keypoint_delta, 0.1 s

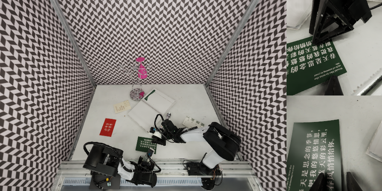R 61 865 287, -73 69 2, 16 14 98, 32. L 42 869 185, 47 48 74, 86 -3 -52, 0. Camera 881, -1 78 63, 100 1 0

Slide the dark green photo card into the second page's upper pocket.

R499509499499497496500498505 L496505501496506498496505498
